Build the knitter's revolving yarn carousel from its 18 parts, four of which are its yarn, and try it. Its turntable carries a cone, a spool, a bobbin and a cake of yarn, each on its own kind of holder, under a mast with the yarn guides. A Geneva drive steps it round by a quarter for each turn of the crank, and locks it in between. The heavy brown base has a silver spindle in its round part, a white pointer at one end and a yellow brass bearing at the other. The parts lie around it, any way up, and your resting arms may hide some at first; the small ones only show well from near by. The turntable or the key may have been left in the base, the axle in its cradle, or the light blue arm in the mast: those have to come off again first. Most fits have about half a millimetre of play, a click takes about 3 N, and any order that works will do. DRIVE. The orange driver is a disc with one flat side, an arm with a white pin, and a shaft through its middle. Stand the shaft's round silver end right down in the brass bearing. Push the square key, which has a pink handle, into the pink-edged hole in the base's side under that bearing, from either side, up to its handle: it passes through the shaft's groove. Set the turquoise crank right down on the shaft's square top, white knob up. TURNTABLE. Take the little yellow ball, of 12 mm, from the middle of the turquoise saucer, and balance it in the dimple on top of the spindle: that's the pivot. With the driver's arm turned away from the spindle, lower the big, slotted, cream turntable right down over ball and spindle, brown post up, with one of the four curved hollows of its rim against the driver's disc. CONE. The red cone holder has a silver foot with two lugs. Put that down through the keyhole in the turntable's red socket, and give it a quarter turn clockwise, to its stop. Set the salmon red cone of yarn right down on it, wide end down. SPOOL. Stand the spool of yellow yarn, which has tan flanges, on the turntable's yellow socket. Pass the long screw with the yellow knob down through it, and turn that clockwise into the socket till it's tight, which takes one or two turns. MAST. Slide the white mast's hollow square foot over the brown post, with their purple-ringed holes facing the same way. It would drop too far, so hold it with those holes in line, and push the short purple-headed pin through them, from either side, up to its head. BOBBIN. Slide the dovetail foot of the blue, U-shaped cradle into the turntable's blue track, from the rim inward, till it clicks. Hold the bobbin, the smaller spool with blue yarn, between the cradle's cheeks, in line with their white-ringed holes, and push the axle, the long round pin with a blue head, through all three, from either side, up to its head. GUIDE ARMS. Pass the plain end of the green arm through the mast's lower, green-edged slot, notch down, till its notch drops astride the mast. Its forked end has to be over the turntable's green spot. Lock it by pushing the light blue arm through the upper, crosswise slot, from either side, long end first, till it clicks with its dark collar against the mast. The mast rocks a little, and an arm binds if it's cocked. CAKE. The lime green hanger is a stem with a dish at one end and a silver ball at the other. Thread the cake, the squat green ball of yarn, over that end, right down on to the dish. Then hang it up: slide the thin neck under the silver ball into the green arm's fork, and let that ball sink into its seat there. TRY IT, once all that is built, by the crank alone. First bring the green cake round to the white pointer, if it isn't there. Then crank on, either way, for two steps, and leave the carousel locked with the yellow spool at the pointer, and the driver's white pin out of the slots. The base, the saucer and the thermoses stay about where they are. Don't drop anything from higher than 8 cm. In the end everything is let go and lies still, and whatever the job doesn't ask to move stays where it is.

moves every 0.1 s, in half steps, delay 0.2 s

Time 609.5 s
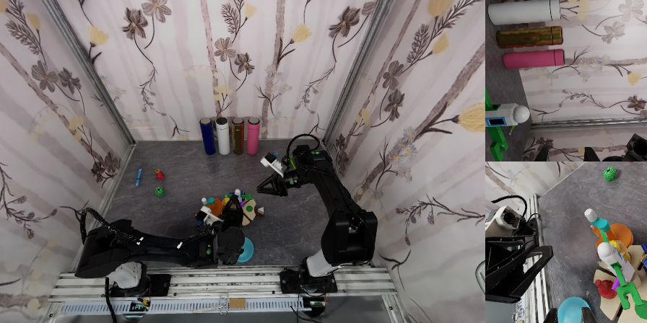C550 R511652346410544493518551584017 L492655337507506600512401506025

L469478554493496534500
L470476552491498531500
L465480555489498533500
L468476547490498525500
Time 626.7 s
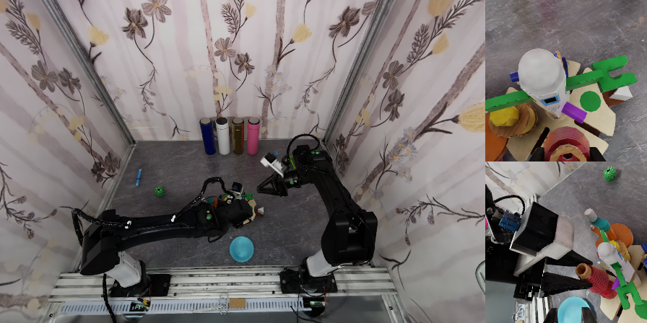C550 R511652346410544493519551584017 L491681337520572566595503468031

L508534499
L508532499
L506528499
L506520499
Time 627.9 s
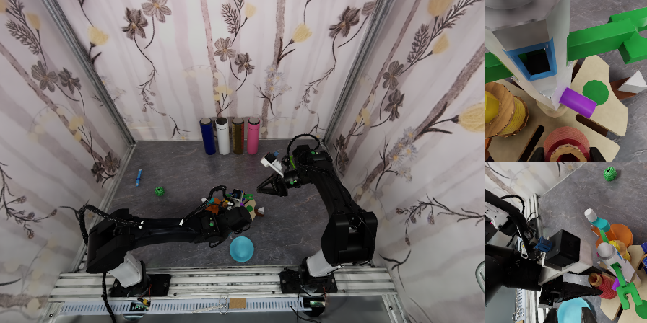C550 R511652346410544493519551584017 L491692337521572566595502468031

L500506496
L500506496
L500506496
L500506498
L498506498
L498506500
L498506500
L498506500
L498506498
L498506498
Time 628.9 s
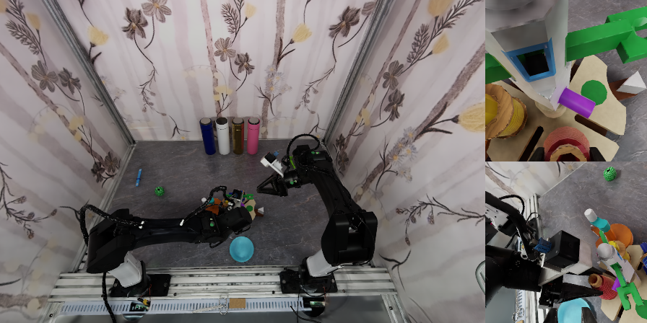C550 R511652346410544493519551584017 L491692337521571567595502468031

L498506498
L498506498498500502514
L498506498498500502512
L498506498498500502511
L498496498
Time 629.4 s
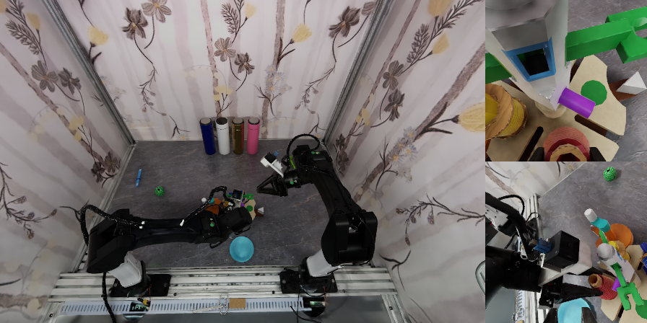C550 R511652346410544493519551584017 L491692337521572567595502468036

L493474491502500500500
L481466482502498502500
L465432465500498504500
L450400450501498506500
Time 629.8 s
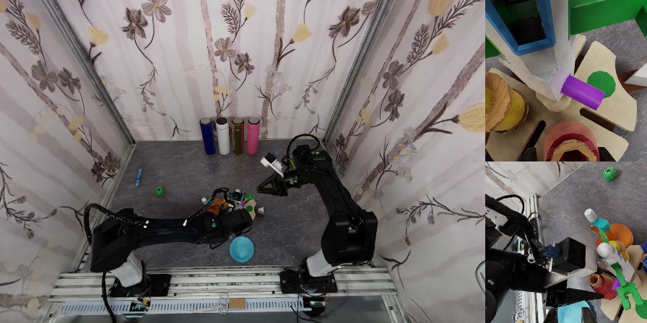C550 R511652346410544493519551584017 L490695336518574565595505468042

L442366447
L440346453506498500500
L430350470504498496500
L421362483502498496500
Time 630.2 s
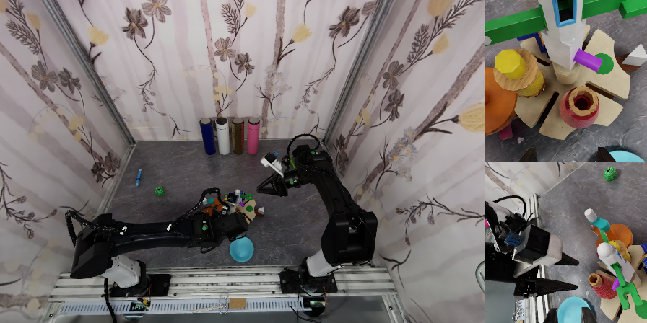C550 R511652346410544493519551584017 L484684328517576563594506467042

L420408519500496494500
L428446548499494492500
L443476559499494494500
L453498556498498496500
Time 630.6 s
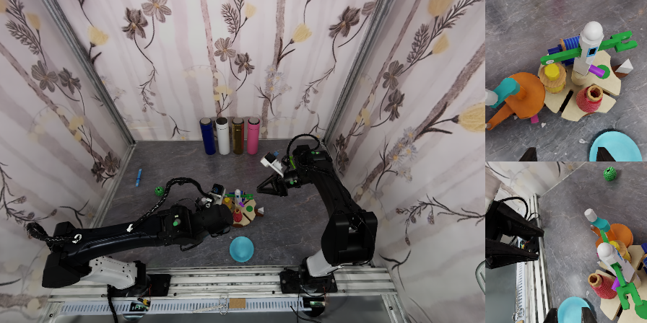C550 R511652346410544493519551584017 L475665327520574564595502469042

L461506555500500494500
L459504563503498490500
L474490548505502488500
L476486546507502487500
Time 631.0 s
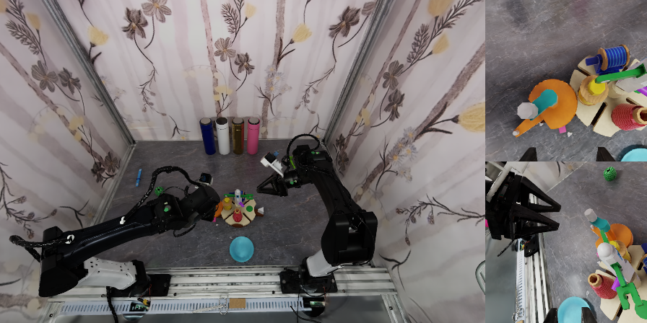C550 R511652346410544493519551584017 L465668337514577562597502476042

L470488548509502487500
L453494556509498489500
L464488545511500491500
L466486543513502489500
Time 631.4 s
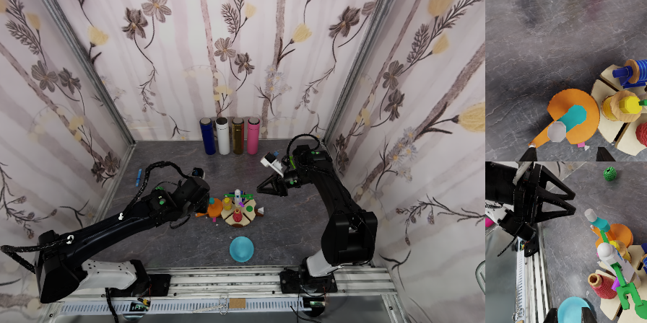C550 R511652346410544493519551584017 L457672344512578562598499481042

L462486545515502489500
L443490553515498489500
L460482543515502491500
L461480539517504491500
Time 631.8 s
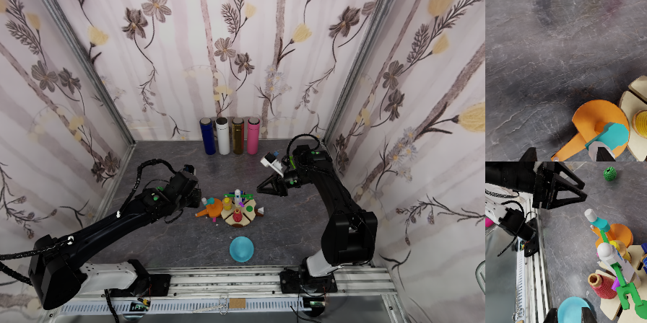C550 R511652346410544493519551584017 L448676351510578562599498486042

L457480539519504492500
L438484545519500492500
L455480538519500494500
L457478535521504494500
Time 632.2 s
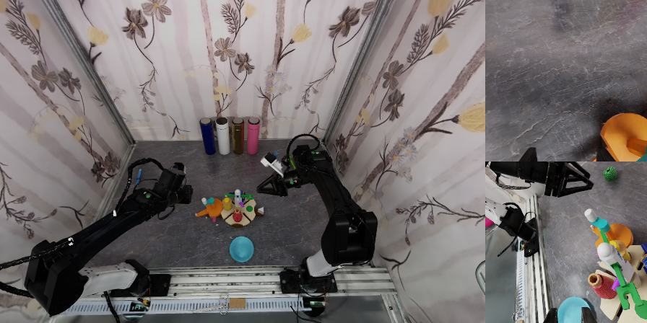C550 R511652346410544493519551584017 L438679356509577563599496491042

L451478532522504496500
L433480535524500496500
L447474530522502498500
L451472528524504498500
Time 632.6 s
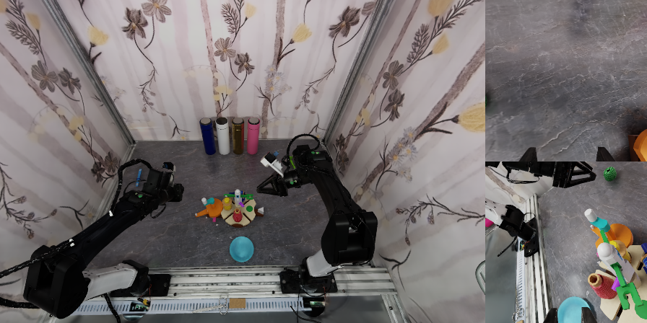C550 R511652346410544493519551584017 L428682360507576565600495495042

L446472526526504500500
L428476524528500500500
L446472522526502502500
L448468520528504504500
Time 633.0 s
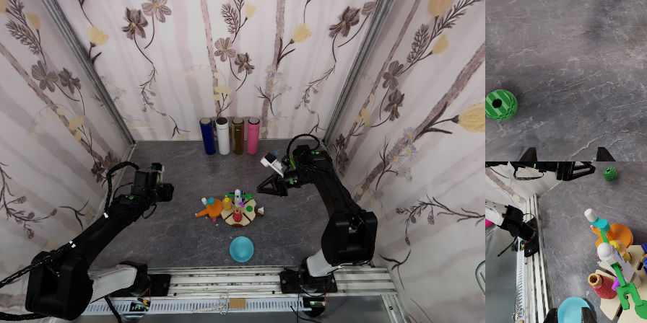C550 R511652346410544493519551584017 L416685362504574567600495500042

L444466517530504506500
L425468514532500507500
L443466513530502506500
L445464511529502510500
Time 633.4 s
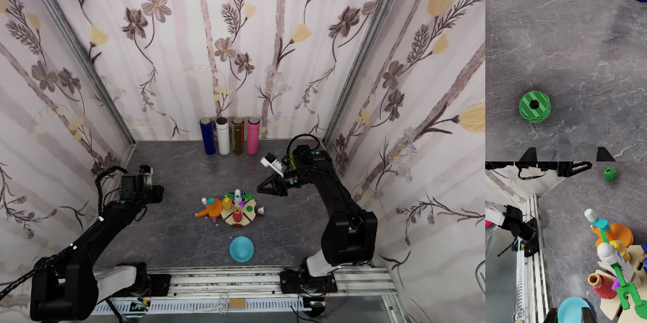C550 R511652346410544493519551584017 L405688362500571571600495505042

L441460509531502513500
L421462503533498515500
L437462507531500515500
L441466511531502517500
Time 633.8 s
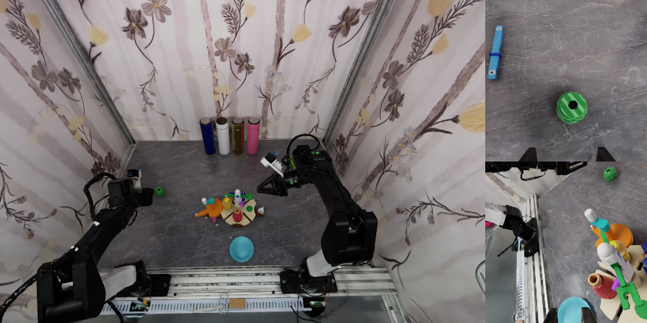C550 R511652346410544493519551584017 L394690360494567574599497510042

L438470517531502519500
L420478515528498520500
L436480517525500518500
L451494534521502516500
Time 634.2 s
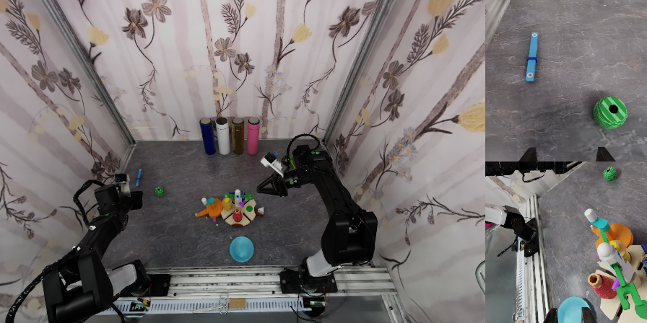C550 R511652346410544493519551584017 L383692359487561578599500516042

L462504551517504513500
L461520561513504511500
L463506553515502511500
L465488557519502514500
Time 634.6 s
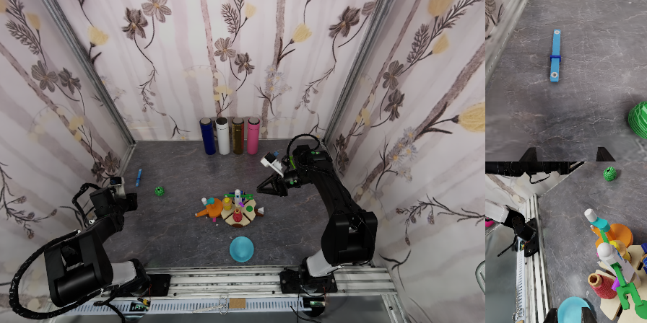C550 R511652346410544493519551584017 L375699361484561578598501519042

L469472562523502514500
L471474562521502514500
L477476554519502514500
L480472548517502511500
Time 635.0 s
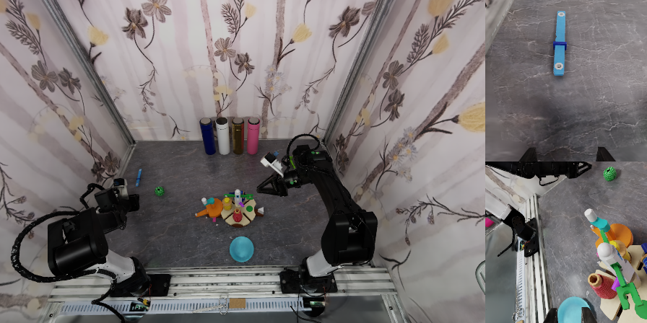C550 R511652346410544493519551584017 L373708365485563576598500519042

L480470547517502511500
L482468545517502511500
L484470543515502511500
L487474539515502509500
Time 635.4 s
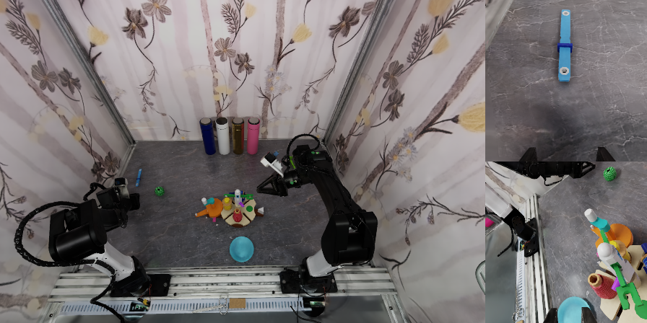C550 R511652346410544493519551584017 L371711368484562576598501520042

L487474541515502509500
L487472537515502509500
L487466535515502509500
L487460531515502509500
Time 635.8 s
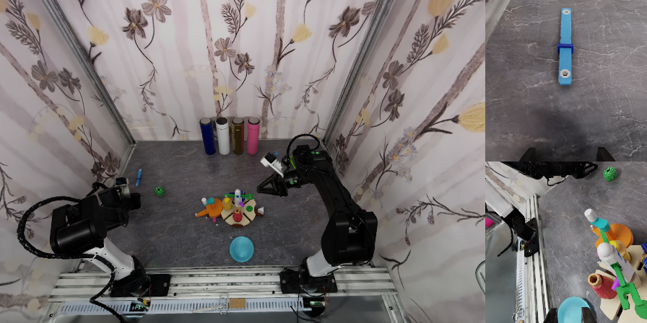C550 R511652346410544493519551584017 L371713369484563576598501520042

L487460531515502509500
L488462529513502509500
L490462529513502509500
L490468525511502507500
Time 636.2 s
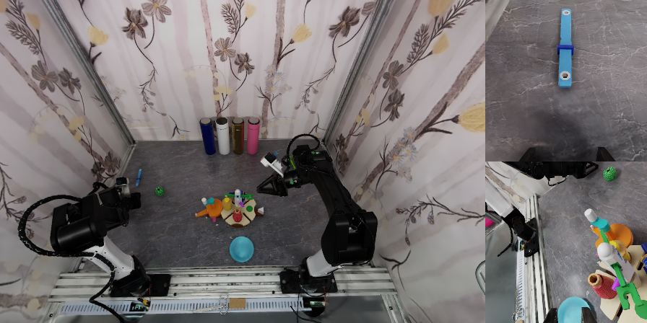C550 R511652346410544493519551584017 L370713370484562577598501519042

L495480514508502505500
L498490504
hold
hold
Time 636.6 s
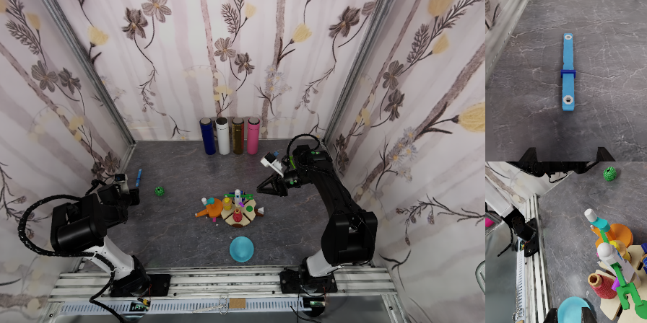C550 R511652346410544493519551584017 L369709373483557580598503519042

hold
L498510520502502500494
L497518534502502500494
L494524544
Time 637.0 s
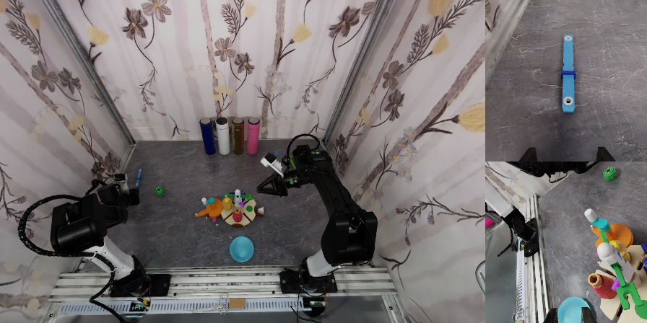C550 R511652346410544493519551584017 L369709374482557580598503519041

L497524536
L496518530
L494516524
L494516522
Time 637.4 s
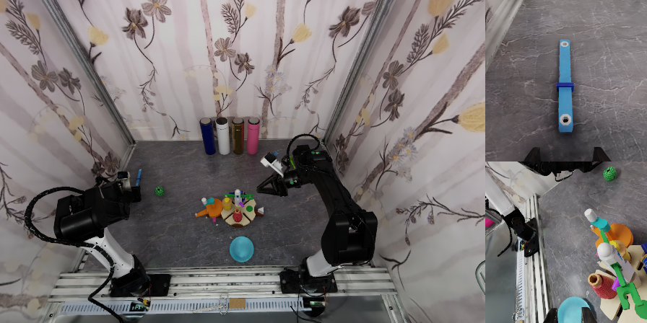C550 R511652346410544493519551584017 L368712380484556581598504517037

L495518516
L495518516
L495518514
L495518514
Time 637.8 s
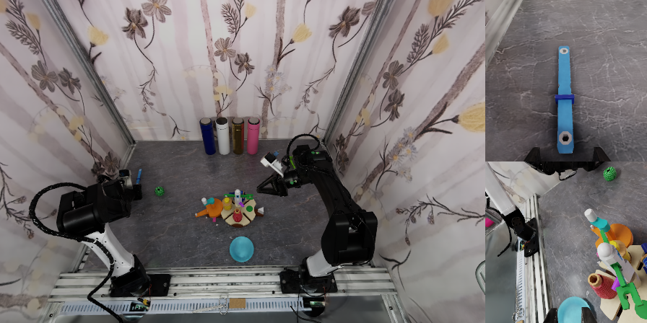C550 R511652346410544493519551584017 L368713383484556581599505517037

L497516510
L498514506
L498512502
L498510500
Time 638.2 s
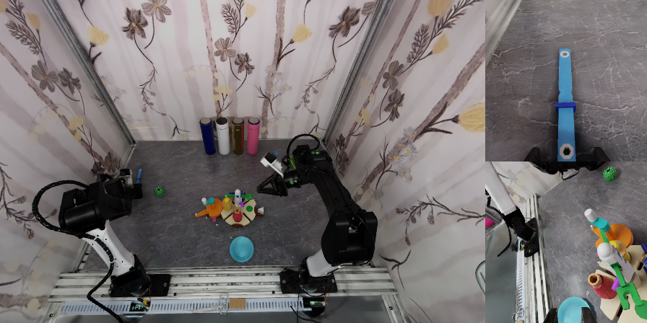C550 R511652346410544493519551584017 L367715385484555582599505516037

L498510500
L498512498
L498510498
L500508498
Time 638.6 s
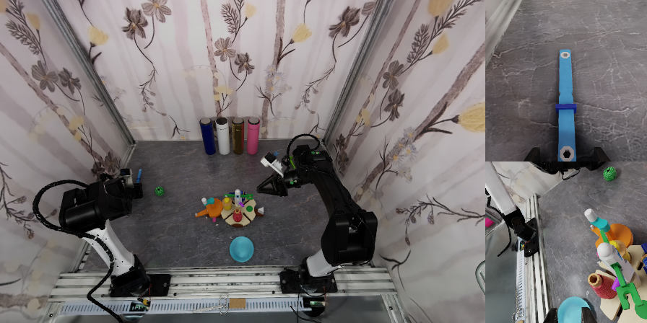C550 R511652346410544493519551584017 L367715385483556581598505517037

hold
hold
hold
hold
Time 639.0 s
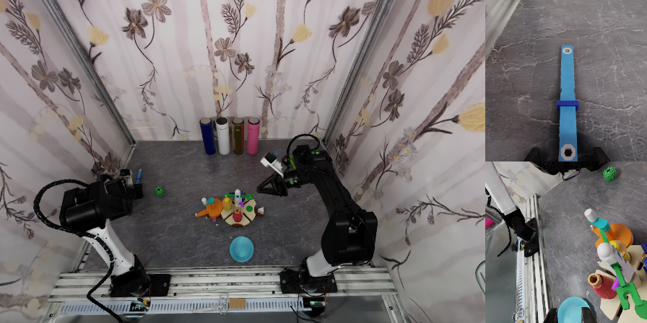C550 R511652346410544493519551584017 L367716385483556581598504518037

L500500500500500500463
L500500500500500500463
L500500500500500500484
L500500500500500500490
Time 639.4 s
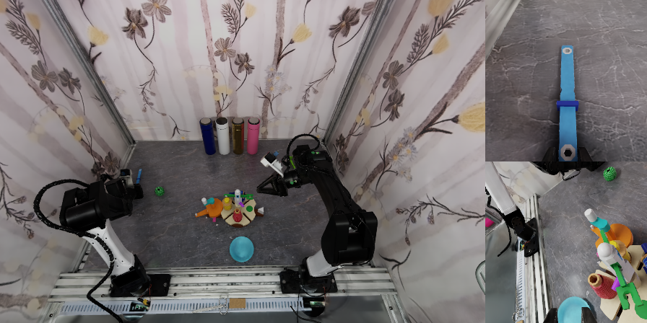C550 R511652346410544493519551584017 L367716385483556581598504518014

L500500500500500500490
L500500500500500500490
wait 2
L503498492494500498490
L505494486488500495490
L510456475486500495490
L513420461485500493490
L518384447488500495490
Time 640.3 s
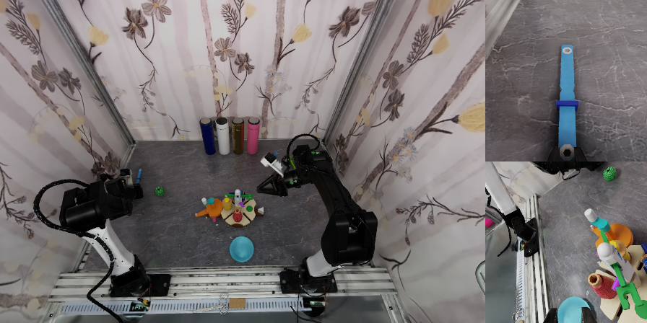C550 R511652346410544493519551584017 L367715385483558580598503518011

L521368440492498495490
L536374433496496496490
L546386430499494494490
L574408452507492491490
